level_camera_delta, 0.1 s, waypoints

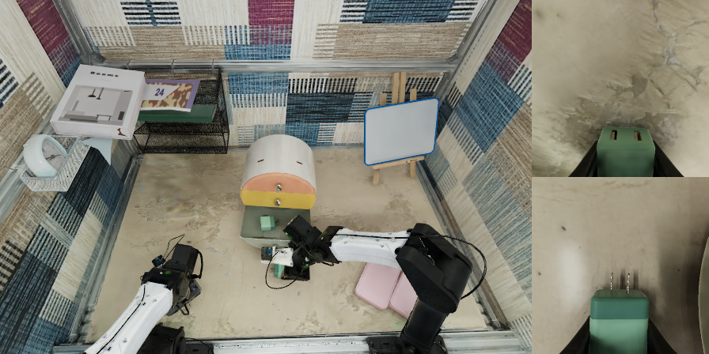R 59 868 343, -45 89 2, 6 0 100, 42. L -241 869 265, -17 96 20, 77 1 64, 41. Camera 885, 0 77 63, 100 0 0

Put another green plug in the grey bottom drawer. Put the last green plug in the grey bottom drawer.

R504488497500499500489 L501488498500500500490
